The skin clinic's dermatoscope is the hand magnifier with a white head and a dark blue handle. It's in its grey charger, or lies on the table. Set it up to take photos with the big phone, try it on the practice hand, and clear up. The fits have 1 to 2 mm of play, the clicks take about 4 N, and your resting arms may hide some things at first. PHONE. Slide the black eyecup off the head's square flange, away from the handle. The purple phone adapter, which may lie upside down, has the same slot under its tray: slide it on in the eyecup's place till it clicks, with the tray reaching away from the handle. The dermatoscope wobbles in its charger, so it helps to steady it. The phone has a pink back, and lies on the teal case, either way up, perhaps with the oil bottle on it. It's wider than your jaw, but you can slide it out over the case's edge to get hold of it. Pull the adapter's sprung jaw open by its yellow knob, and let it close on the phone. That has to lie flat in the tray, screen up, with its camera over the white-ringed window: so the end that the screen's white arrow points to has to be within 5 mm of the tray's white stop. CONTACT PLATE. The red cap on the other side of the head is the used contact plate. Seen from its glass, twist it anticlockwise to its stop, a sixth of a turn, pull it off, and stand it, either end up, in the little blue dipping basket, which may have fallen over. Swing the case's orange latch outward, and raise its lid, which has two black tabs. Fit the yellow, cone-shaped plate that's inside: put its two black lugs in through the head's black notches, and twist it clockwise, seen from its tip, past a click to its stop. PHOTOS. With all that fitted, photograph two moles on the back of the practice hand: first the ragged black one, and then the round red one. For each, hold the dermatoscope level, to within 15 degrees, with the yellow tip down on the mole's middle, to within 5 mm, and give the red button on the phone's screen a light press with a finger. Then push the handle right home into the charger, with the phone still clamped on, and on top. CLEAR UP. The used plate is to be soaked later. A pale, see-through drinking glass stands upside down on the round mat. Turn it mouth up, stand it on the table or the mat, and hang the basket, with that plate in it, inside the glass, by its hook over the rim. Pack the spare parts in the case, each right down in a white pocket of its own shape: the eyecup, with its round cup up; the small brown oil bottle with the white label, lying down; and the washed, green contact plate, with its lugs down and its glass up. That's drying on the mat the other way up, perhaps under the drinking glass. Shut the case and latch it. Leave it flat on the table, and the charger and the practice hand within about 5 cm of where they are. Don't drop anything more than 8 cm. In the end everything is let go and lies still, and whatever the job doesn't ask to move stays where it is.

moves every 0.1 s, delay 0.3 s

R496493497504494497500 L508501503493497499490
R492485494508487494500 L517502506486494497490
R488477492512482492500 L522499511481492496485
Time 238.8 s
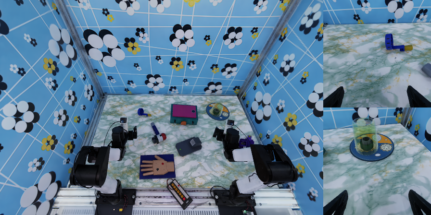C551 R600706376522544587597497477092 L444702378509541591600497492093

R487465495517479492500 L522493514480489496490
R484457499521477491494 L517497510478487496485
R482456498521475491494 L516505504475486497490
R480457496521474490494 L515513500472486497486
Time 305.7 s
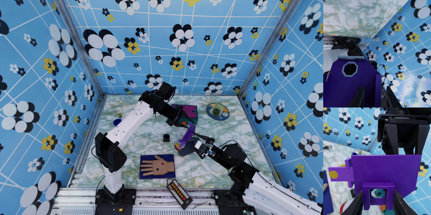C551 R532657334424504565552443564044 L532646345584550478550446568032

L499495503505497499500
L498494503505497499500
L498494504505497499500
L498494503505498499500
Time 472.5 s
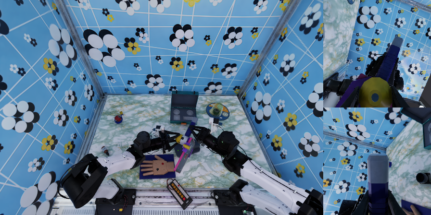C551 R534659350429512570529595513025 L521666339595500531491404528046

R498498499 L501496501505500499490
R498498499 L501496501504500499490
R498498499 L501496500504500499490
R498498499 L501496500504500500490
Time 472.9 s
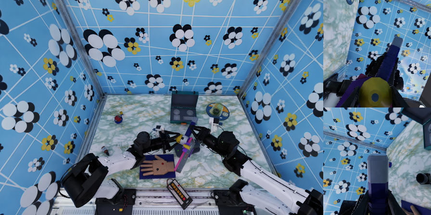C551 R535659350430512570529595514025 L521666339595499531490404527046

R498498499 L501496500504500500490
R498498499 L500496500504500500490
R498498499 L500496500503500500490
R498498499 L501496500503500500490
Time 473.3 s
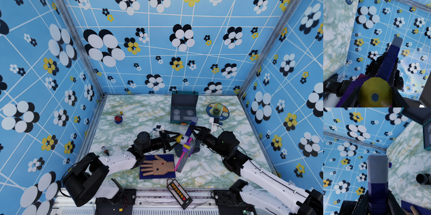C551 R535659350430511570529595514025 L521666340595498531490404526046

R498498499 L501496500503500500519
R498498499 L500496500503500500519
R498498499 L500496500503500500517
R500506500503500493490 L498503504
R501508501505501490490 L498509505495498503500
R502508501505501489490 L498509505495498503500
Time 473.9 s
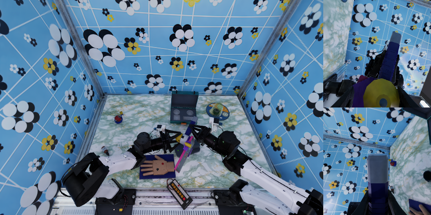C551 R534657350428508569519598509025 L522664338595494529488403521063

R501508501505501489490 L498509505495499503500
R501508501505500490490 L498509505495499503500
R501508501504500491490 L487508504496499502500
R501506500504500493490 L476506502497499501500
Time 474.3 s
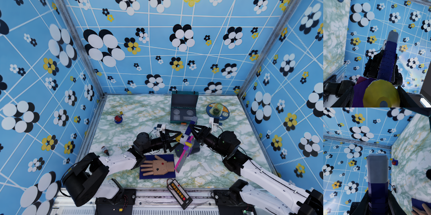C551 R534656350428508569518598508025 L522663338595493529487403519063

R501505500503500495490 L465505502
R501506500501500496490 L461505500
R502508500500500497490 L474501498
R501509500499500497490 L488494496502501497500
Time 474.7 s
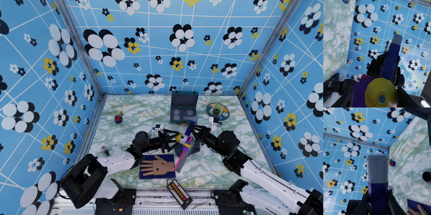C551 R534656350428509569523597512025 L518666339596498529491403523063

R501510500498500498490 L484488503507502500485
R501509500 L472485512511501503485
R501509500 L467482517514500504491
R501509500 L469478510520501507490
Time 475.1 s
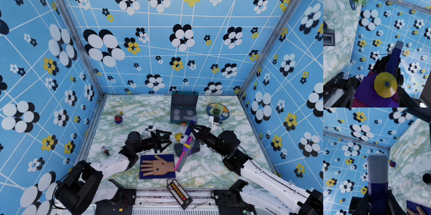C551 R534656350428508569525596514025 L510669340595501530493404526060

R501509499 L473478501524504511490
R501509499 L474479494527505513488
R501509499 L476482491528505515493
R501508499 L479488487527506516490
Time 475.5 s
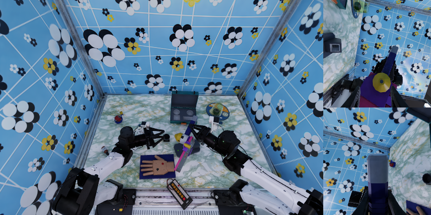C551 R534656350428508569525596514025 L500667345595505532499402518042

R500505500 L480492485527506517493
R500503500 L481493484527507517491
L482494484526507517494
L484495483526508517491
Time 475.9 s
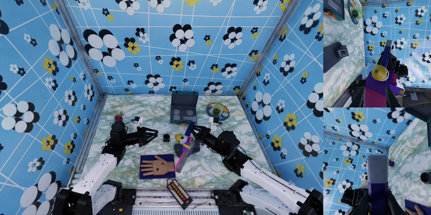C551 R534657350428510569526596513025 L492662342595511530513401495029

L485496482526509517494
L486497480526510517492
L486497480526510517495
R494501496494501494490 L487497479526512516494
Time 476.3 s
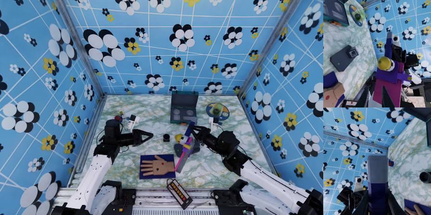C551 R534658350428510569526596513025 L486660338594520528528408473018

R488501492488502488490 L488497478526512516500
R483501490484503483490 L490498478526513516500
R481499489483504482490 L491499479525514516500
R484512491481506479490 L491500480525514516500
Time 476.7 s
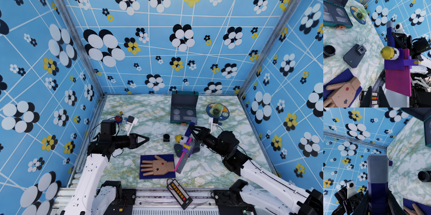C551 R533660349429515569529595509025 L482659333592530526539422451009

R488526491479508476490 L490502482525514516500
R490533490478508475490 L490505482524514517492
R491533489479507476490 L491506483523514517492
R491532488480507477490 L492506483523515517500
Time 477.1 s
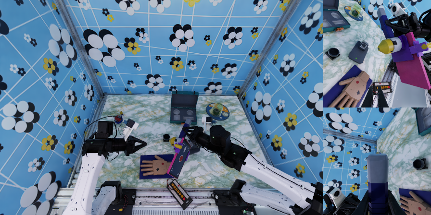C551 R525658345433536564544590495025 L480658326590537521540441430008

R491532487480507478490 L492506484522516516500
R490533485481506478490 L493507484522516516500
R491535484481506478490 L494507484522517516500
R491536483480506477490 L496509484522517516500
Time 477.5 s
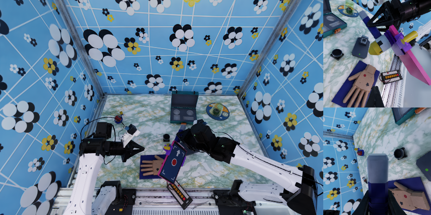C551 R519668342447563556563574476025 L478659320587546516536461415000

R492537483480506477490 L497509484522518515500
R493536482480505477490 L499510485521518515500
R495537480480505476490 L499511487520518514500
R496536477479504475490 L501514488519519514500
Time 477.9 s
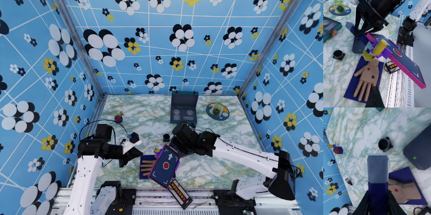C551 R512679339464582544574554460025 L477661314583554512524483405000

R496535475478503475490 L501516490519518513500
R498534472477503474490 L504519491518518513500
R501531471476503474490 L505521495518517512500
R509521473481502478490 L503517502514511509500
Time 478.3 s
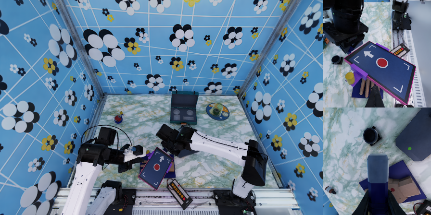C551 R505690337482593531580532449025 L478663307578562505504503400000

R517512475486500483490 L505517507514509508500
R524503477490499486490 L507517507514509507500
R522499481492499488490 L510517505513510506500
R518498483493498490490 L509515508512507505500
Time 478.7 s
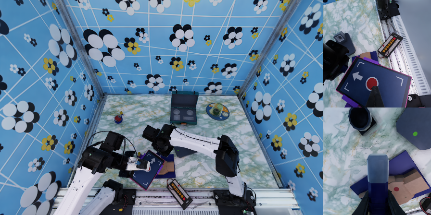C551 R498699335496599516581513443025 L480667301572569499483515403000

R517499484494498491490 L508512511511504504500
R517501485494498491490 L508510511509503503500
R516502488495498491490 L508509511509502502500
R514502491496499493490 L508509511508501502500
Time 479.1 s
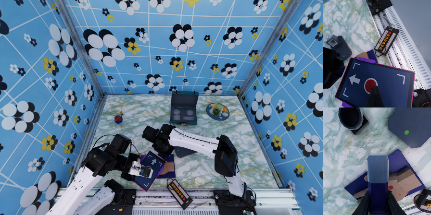C551 R500699333499599513581508442025 L482672299567574495468523408000

R510502495498499495490 L508510510507502502500
R507502497498500496490 L508508510507501501500
R505502499 L507506511506499501500
R503502499 L506504511505498500500
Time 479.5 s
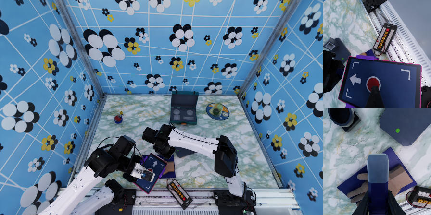C551 R502699330503599510582503442025 L483674298565576494462526411000

L505503512504497500500
L504502512503496499500
L504503511502497499500
L504503510502497499500
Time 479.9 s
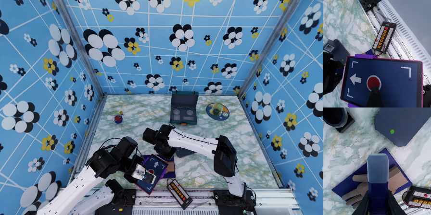C551 R504699329507599508582499442025 L484676298563577495458529414000

L504502509502497499500
L503501507502498500500
L502500505
L501500502
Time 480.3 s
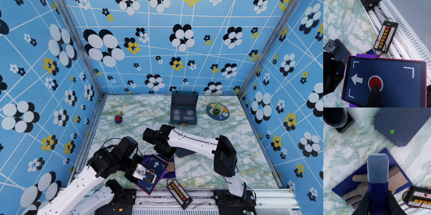C551 R504699329507599508582499442025 L485676299564577496459530414000

hold
hold
hold
hold
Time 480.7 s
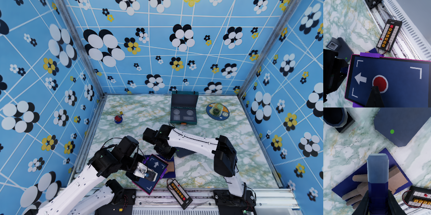C551 R504699329507599508582499442025 L485676301564577498460531413000

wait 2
R499506500 L501504499
R498512499 L502508499
R498513499 L502508499
R498512499 L503509500
R497510499 L504508501
R497509499 L504508501
R499510499 L503507501
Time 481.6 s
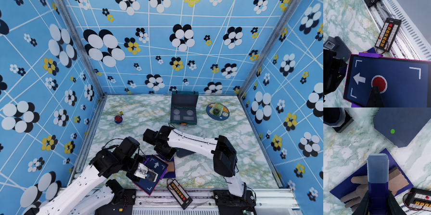C551 R504701329507599508582499442025 L485679301563578497460529413000

R499511499 L503506501
R499511498 L502504501
R499508498 L502505501
R499507499 L502506501
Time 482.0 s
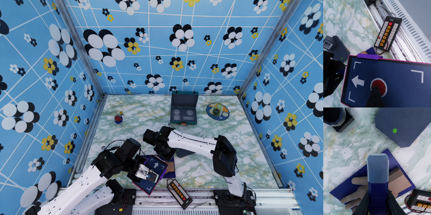C551 R504703330506599508582500442025 L486682301563578497460529413000

R499506498 L502505501
R499506498 L501503501
R500506498
R500505498
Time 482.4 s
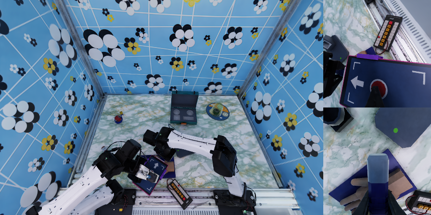C551 R504703330506599508582500442025 L486684301563578498460529413000

R500504499
R500504499
R500504499
R500504499
